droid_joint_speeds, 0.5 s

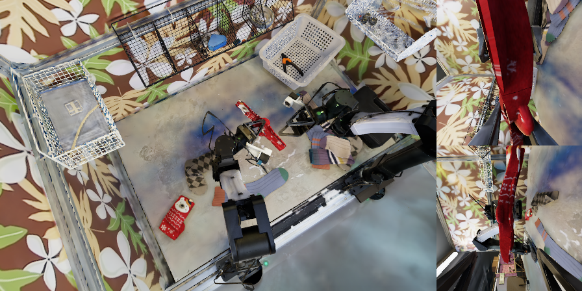R joints 17 98 37 60 -64 90, 313 -47 197, 14 99 -1, -2 -1 -100, 92. L joints -18 109 51 59 64 89, 369 23 197, 13 -99 -1, -1 1 -100, 30. Camera 207 288 856, 25 -14 -96, -50 -87 0

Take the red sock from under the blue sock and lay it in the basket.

[0.26, 0.13, 0.18, -0.07, 0.25, 0.00, 0.21, 0.00, 0.00, 0.00, 0.01, 0.00, 0.00, 1.00]
